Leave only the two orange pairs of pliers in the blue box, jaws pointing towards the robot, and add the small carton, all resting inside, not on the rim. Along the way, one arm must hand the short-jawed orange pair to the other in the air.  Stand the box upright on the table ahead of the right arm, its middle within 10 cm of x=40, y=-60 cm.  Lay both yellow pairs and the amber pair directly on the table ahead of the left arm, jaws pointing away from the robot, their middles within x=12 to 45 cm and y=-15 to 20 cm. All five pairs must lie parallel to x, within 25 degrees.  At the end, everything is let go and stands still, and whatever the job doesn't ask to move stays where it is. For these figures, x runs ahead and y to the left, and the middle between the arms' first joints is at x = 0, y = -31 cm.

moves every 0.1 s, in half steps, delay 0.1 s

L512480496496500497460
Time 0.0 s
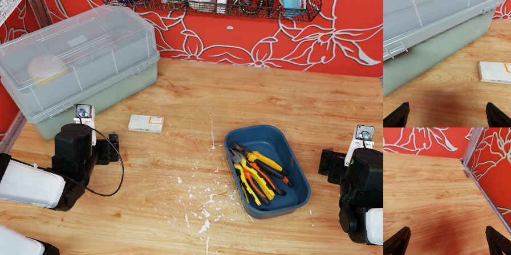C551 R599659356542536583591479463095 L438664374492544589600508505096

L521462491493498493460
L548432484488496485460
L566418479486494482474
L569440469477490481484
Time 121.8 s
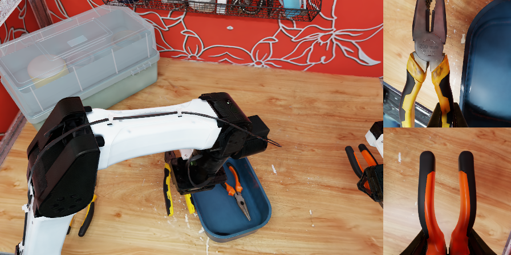C551 R596650330492591540598500519046 L496657330471595507592525531014

L410510491500528500490
L421510494501526492490
L436514500502528482490
L446528505503530475490
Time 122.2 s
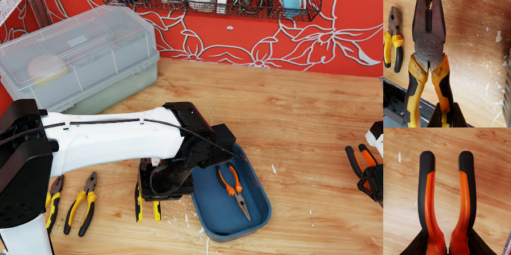C551 R596650330492591540598500519046 L481658326471595508594527520014

L448536501501530476490
L452540500500532470490
L460542501499538464490
L482534502498530470490
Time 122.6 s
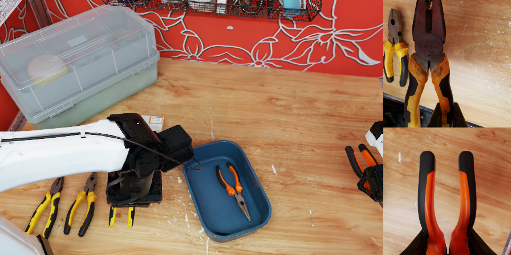C551 R596650330492591540598500519046 L467662325483598511598516509014

L495540505499526480490
L507548509502522486490
L505550507500518488490
L507546509501512490490
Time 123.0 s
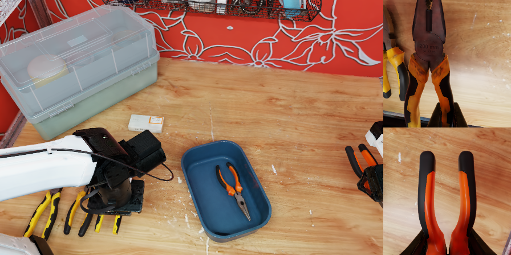C551 R596650330492591540598500519046 L461669323491599510600509499014

L518536516505510489490
L526536517505510489490
L524530515503508492490
L522528513501504494490
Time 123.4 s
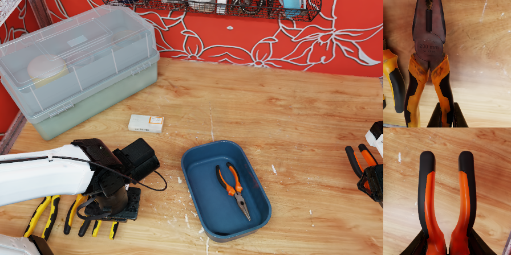C551 R596650330492591540598500519046 L460675323493599511600508494014

L520528512501502494490
L515528508
L515528508
L515528508
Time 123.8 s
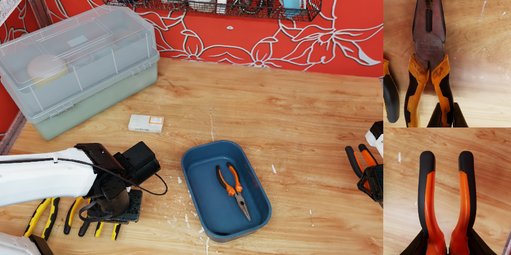C551 R596650330492591540598500519046 L460678323494599512600507494014

L515526510
L515520508
L515514508
L515510508
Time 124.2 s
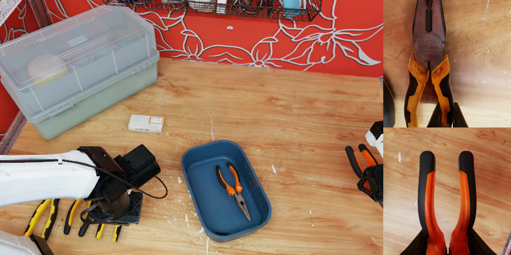C551 R596650330492591540598500519046 L460680323494599512600507494014

L513510506
L511510505
L511510505
L511508505
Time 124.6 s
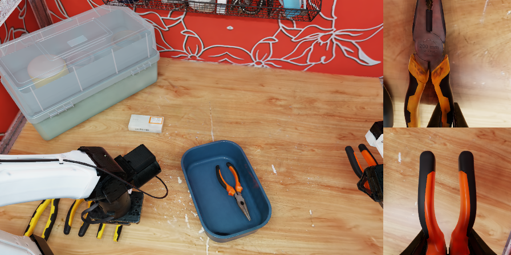C551 R596650330492591540598500519046 L461680324495599512600506494014

L508504503
L506502503
hold
hold
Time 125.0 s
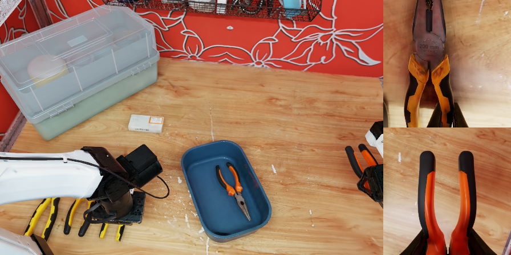C551 R596650330492591540598500519046 L462681324496599512600505493014

hold
hold
R488500500 L500498500500500500515
R476500501 L500498500500500500515
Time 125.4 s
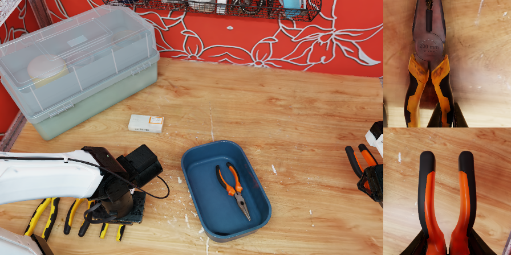C551 R596650330492591540598500519046 L462681324496599512600505493015

R460498501498500500490 L500476500500506500513
R452498500498500500490 L500452500500514500500
R443498497496502501490 L504438518500520500500
R439500496494504501490 L504436530498522502500
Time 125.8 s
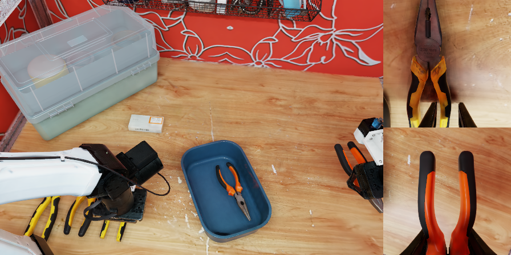C551 R590649331491591540597500523046 L464678326498599514599503490028

R431500495492504501490 L501454538495534505500
R429500495492506501490 L499468540493546505500
R429498495492508499490 L502480548491556505500
R431494499494508499490 L507482558491560505500
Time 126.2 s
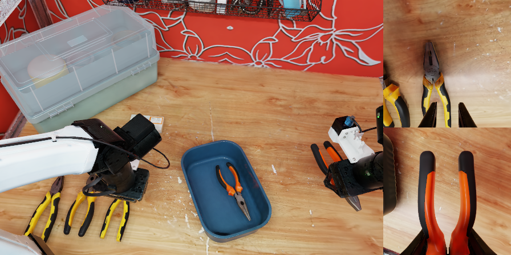C551 R577649332488592536596502527046 L465669335500599515597504477028

R458494501496510499490 L511488539492548503500
R461492507498512498490 L514488543492548501500
R453490512498510496490 L514486547492550501500
R459490513499508496490 L514488543494542499500
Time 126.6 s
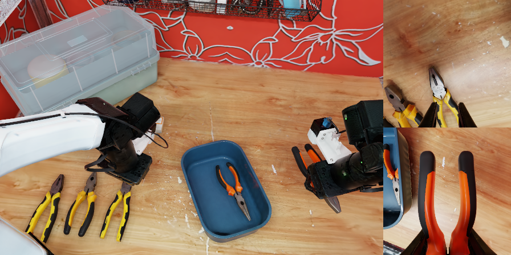C551 R567650331488594533596503527046 L466666345501599514589505456028

R453490514500506498490 L517488550494544499500
R449494513500508498490 L517490552492550499500
R459494513502508498490 L516492544492540499500
R447494515500506498490 L516496548494544497500
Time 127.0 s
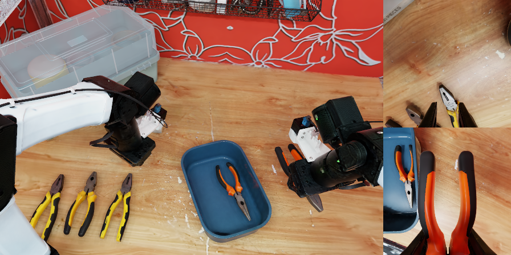C551 R557650331487595530596503529046 L468664356503599513579505439028

R444494519502506500490 L516498548492550497500
R428498521 L520498564492556497500
R422504520502504500490 L521502568492560497500
R422506522502506500490 L522506562492562497500
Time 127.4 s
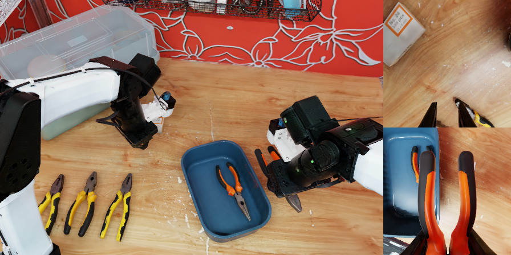C551 R546652331487595527595505531046 L470663368506599512564505423028

R423506528504508499490 L522508560490564497500
R423506528504506499490 L522512560490564497500
R421506526504506499490 L522514558489564495500
R427506526504506499490 L518514548489560495500
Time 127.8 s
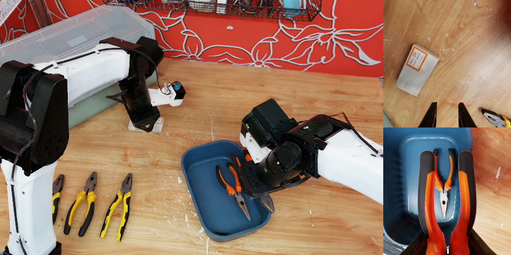C551 R533655331486596523594506533046 L472664382508599509540505408028

R434504523506506501490 L517514538487554496500
R448502521506506501490 L515512526488546498500
R468498520506506499490 L513512506488532498500
R473496522506506499490 L512512496487526496500
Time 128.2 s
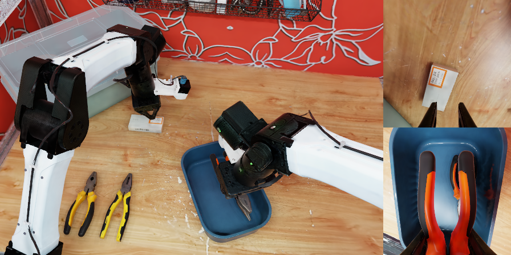C551 R523657332485597521594507533046 L474665393510599508517506402028

R474496519508504499490 L509512495485522496500
R474498517508504497490 L511510505487520496500
R476498515506502497490 L511514505487518496500
R478498517506504497490 L510514497487516496500
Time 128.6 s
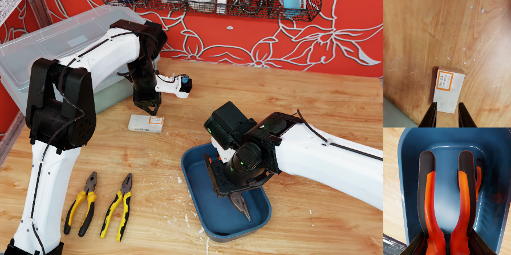C551 R519658333485597521594507533046 L475665396510599506507505400028

R480496517506504497490 L509514493487516496500
R480498515506502497490 L509512495487516496500
R482498514506502497490 L510512497487514496500
R488498514506502497490 L509514491487510496500
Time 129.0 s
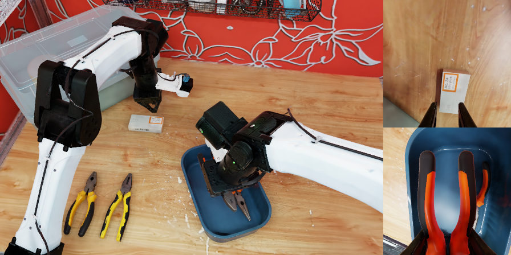C551 R516658333485597520594508533046 L476665399510599505499505400028

R494496513506504497490 L506516483487506496500
R496494513508504497490 L505514477487504496500
R496492513508502497490 L508512481487502496500
R496492513508502497490 L508512481487500494500
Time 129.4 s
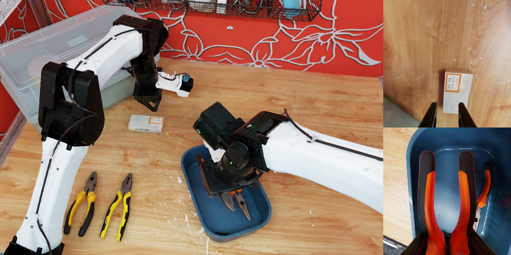C551 R515659333485597520594508532046 L476665400510599504496505400028

R498492514508502499490 L508512481489500493500
R498494512506502499490 L506512485491500495500
R499498508 L505510489494500497500
R499498506 L503508492
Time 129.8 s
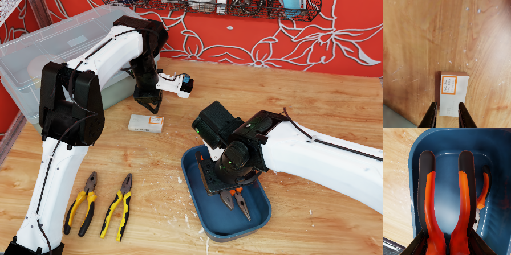C551 R515658335486596522594506532046 L477665398512599501496502400028

L499508494
L499508496
L498504498
hold
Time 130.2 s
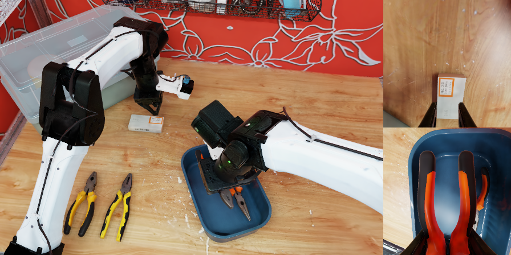C551 R515658335486596523595506532046 L477666397513599499496500400028

hold
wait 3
R498520500 L496512499500498500540
R496540501 L491526495500496500540
R494562501500498498490 L489534495502496500525
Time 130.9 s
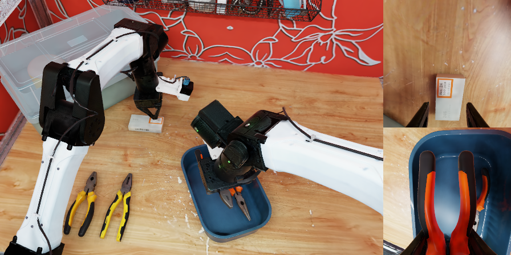C551 R514658336486596524595506532046 L476669396512599497496497400057

R498580496 L492522503508494499505
R501566494 L502494518514496496500
R501554496 L505486524518496496500
R500546498502498500490 L505496520516496496500
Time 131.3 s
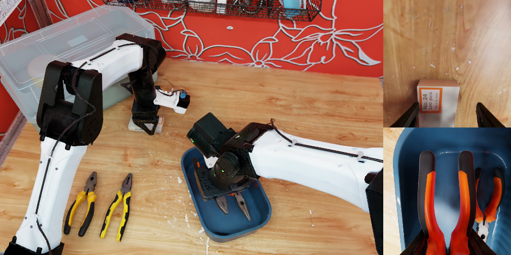C551 R513668336486596523594506533046 L474677393511599493497493400072

R502538498 L502492516514496496500
R505544493 L502486518514496496500
R507542491 L505480524514496496500
R509540491 L505486520512496496500
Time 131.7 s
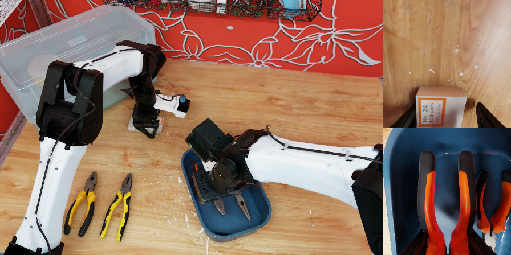C551 R512672337485596524594506533046 L474681393511599494497494400072

R511534489 L504486518512496496500
R511530491 L502490514510496497500
R511530491 L502494514510496497500
R511532489 L502498514508496499500
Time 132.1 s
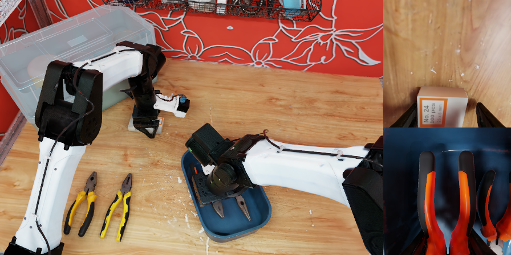C551 R512675337485596525594507533046 L474681393511599495498495400072

R512536486495500495490 L502502514508496499500
R512536486495500495490 L502506514508496499500
R512530486 L502506512506496499500
R514522486 L501506510506496499500
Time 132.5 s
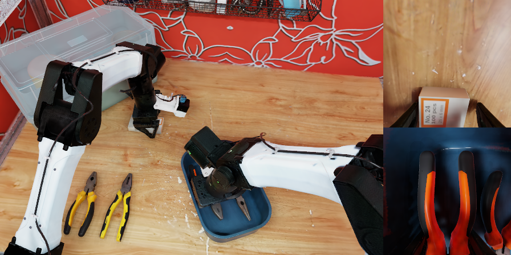C551 R511678337485596524594506533046 L474681394512599496498497400072

R514518486 L501504510506496499500
R514516486 L501504508
R514516486 L501504510
R516518486 L501504508
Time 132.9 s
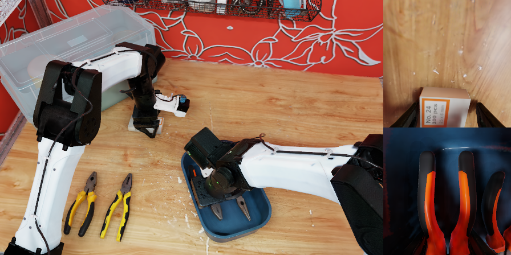C551 R511678337485596524594507533046 L474681394512599497498497400072

R515514488 L501504508
R509508493 L501504508
R507506493 L499504508
R507506493 L501504508
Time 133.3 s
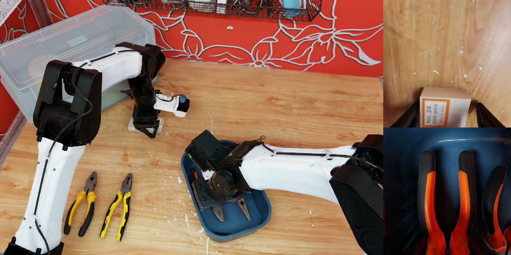C551 R512680336486596524594506533046 L474681394512599497498498400072

R507506493498500498514 L501504508504498499470
R507506493498500498512 L501504508504498499470
R507506493498500498511 L501504504502498500484
R509508491 L498504502500498502492
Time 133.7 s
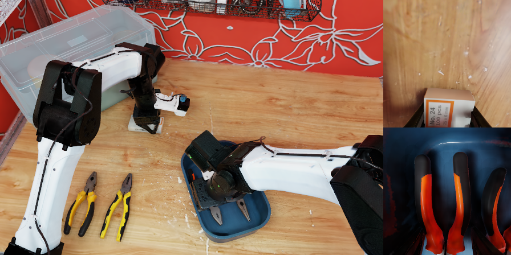C551 R512679337485596525594506533056 L474681395513599499498499400051

R509508493 L498504500500498502492
R509506493 L498502500500498502492
R509508493
R509506493
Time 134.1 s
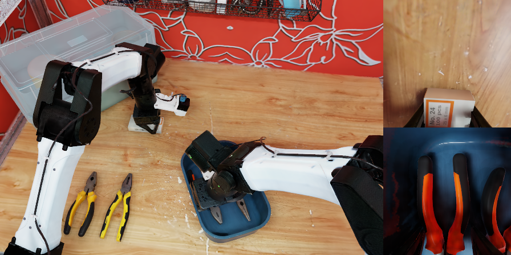C551 R512679337485596525594506533056 L474681395513599499498499400051

R509488493
R509468493
R509440495 L498486496
R506414497 L495468495
R499380506 L495438491
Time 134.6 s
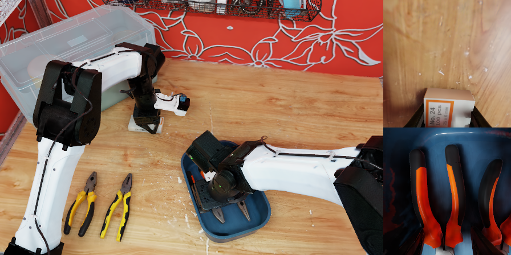C551 R513678335488597522594504533056 L474681395513599499499499400051

R499358510 L492408487
R501390506 L492394487
R506432501 L498388496508500499490
R509472495 L500392502510500497490
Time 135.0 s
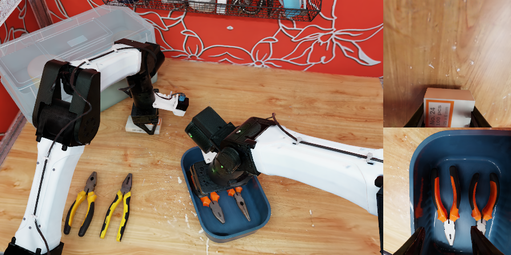C551 R512662336485596525594506533056 L473678392511599495499495400051

R508482497 L500406502510500497490
R501480504 L498418502510500497490
R497478506 L498424502510500497490
R495478509 L501424504510500497490
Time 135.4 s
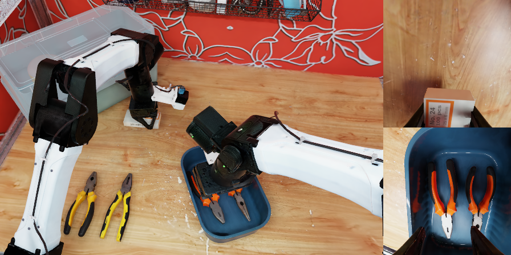C551 R514662335488597522594504533056 L473672391511599494499494400051

R493480509 L501420508512500496490
R495486505 L501420508514500496490
R496490502 L501428506512500496490
R498494500 L501434506512500496490
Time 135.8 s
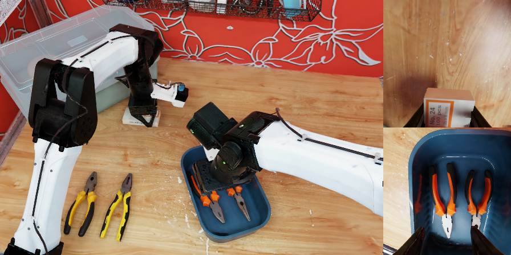C551 R514660336487596523594505533056 L473669391511599494499494400050

R498496500 L501438510514500496490
L501440510514500496490
L501440510514500496490
L501440510514500496490
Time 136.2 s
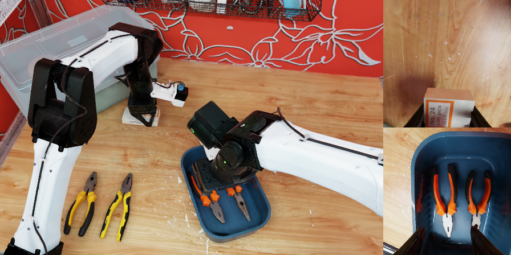C551 R513659336486596523594505534056 L473668391511599494500494400050

L501446510512502496490
L501464508508500497490
L500490502
L498508498
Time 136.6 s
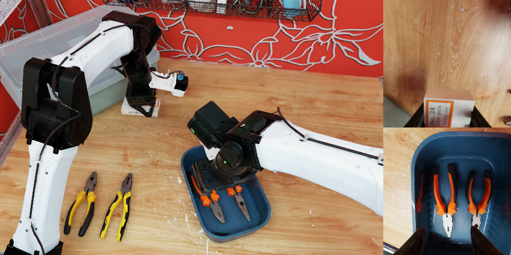C551 R513659336486596523594505534056 L473659392513599500500500400050

L498512498
L498512500
L500512500
L500512500
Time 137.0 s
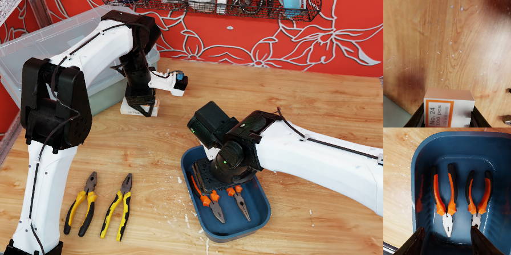C551 R513659336486596523594505534056 L473659392513599500500500400050

L502512500
L502512500
L502512500
L502510500
L502510500
L502510500
L502506500
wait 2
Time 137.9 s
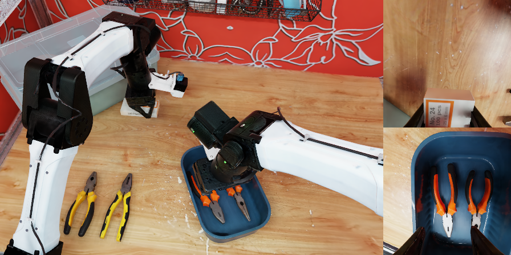C551 R513659336486596523594505534056 L473660392512599499500499400050

hold
R520496499498500500470 L516496486
R540492499498500502470 L531494472
R566486497498500502484 L547486456
R584488491496500502500 L563470443
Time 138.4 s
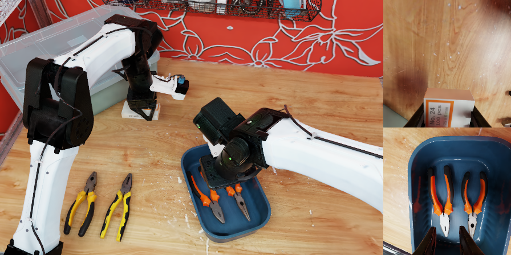C551 R517657337485596524594507532028 L474663390512599497500497400050

R577494488494498503500 L562452450510498497490
R577498486492496501500 L561438454514496496490
R577502484492494501500 L559438454513494494490
R583502483492494503500 L558446450510494497490
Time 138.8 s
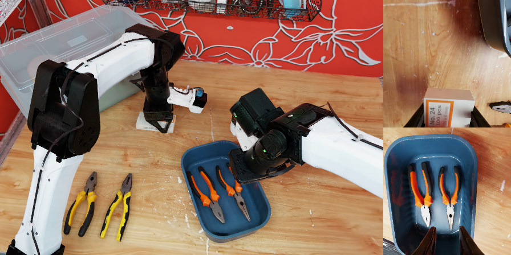C551 R531653338484595525595509529027 L485661380511599495497496400050

R556506483492492501500 L538458465508494497490
R556508483492492503500 L542460462508494497490
R560512484492492503500 L547462456508492497490
R578514482490494503500 L556458446508492497490
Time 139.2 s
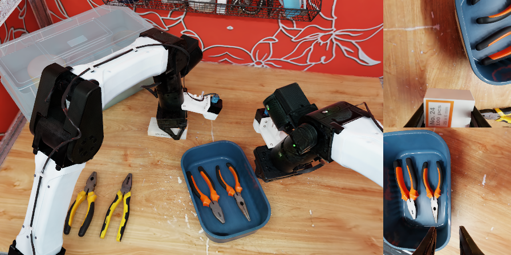C551 R542651338482595524595511528027 L493660373510599495497496400050

R556510485492494503500 L543458462509494495490
R550514483492490503500 L547460460509494495490
R554520481493490505500 L547466458507494495490
R574524482491492505500 L556468450507492495490
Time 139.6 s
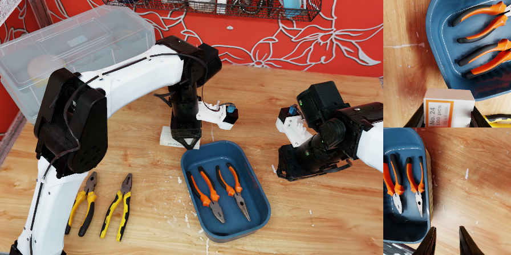C551 R554651338481595524596512527027 L501658365510599496497496400050

R552520483493492505500 L543468462507494495490
R546518484493490505500 L547472458507494495490
R550520483493488507500 L547474458509494495490
R571522485493492509500 L556478452509492495490
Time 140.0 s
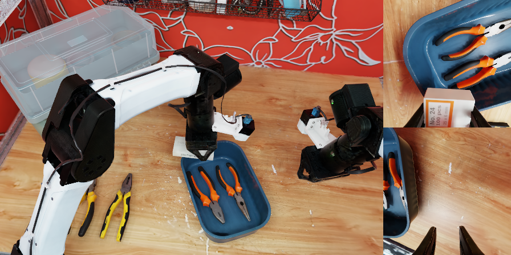C551 R565652338480595523596514526027 L509659357509599496497496400050

R548522484493492507500 L544476464507494495490
R514522482493488505500 L547478462507494493490
R486522484491486505500 L550484463507494493490
R484522484491490505500 L552488465507492493490
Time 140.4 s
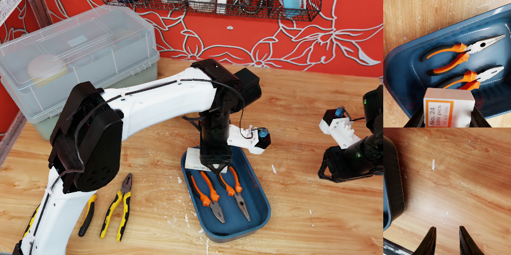C551 R575652337480595524596514525027 L517659349509600496497497400050

R484522486491494505500 L554502463507494495490
R486522486491494505500 L552516465505494495490
R489520489491496505500 L534536485506494497490
R491514493495498505500 L516552500504494498490
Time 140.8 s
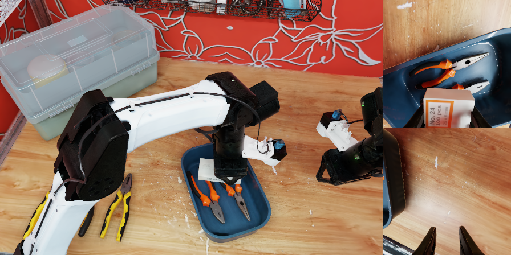C551 R574654336478595522595516527027 L525660341511599498497498400050

R496506497 L503544510504494499490
L502536516504494498490
L505526520505496495490
L501526520505496495490
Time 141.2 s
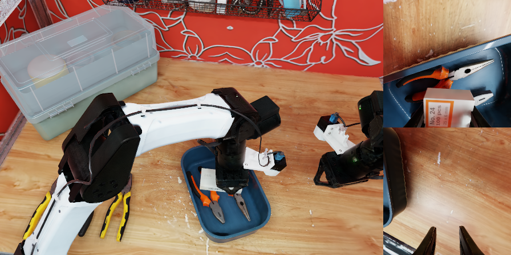C551 R573655335476595519594518528027 L525668340510599498498498400050

L500522516504496498490
L502518516504496498490
L502516514504498498490
L500518512
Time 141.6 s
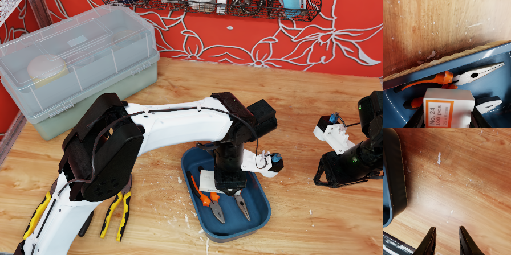C551 R573655335476595519594518528027 L525671341511599498499498400050

L496520513
L498518514
L498516512
L500510512
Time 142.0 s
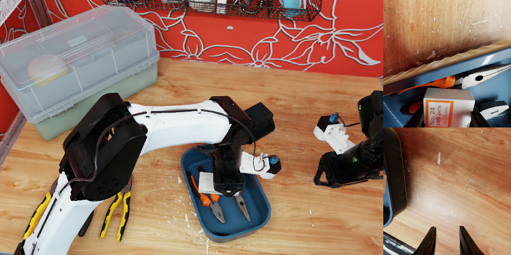C551 R573655335476595519594518528027 L524674342511599498499498400050

L499504510
L501502510
L499502508
L499502508
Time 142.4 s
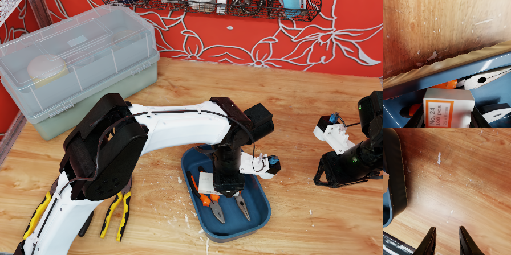C551 R573655335476595519594518528027 L524675342511599498500499400050

L499500506
L499500504
hold
hold
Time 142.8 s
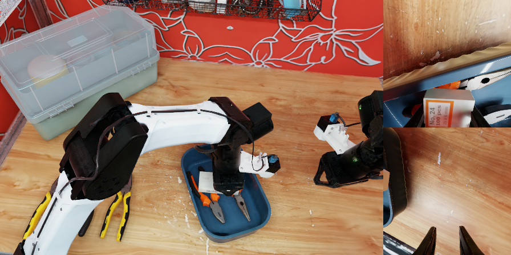C551 R573655335476595519594518528027 L524675343511599499500499400050

hold
R492498501 L500500500502500500514
R484498504 L500500500502500500512
R479496507 L500474500502496498508
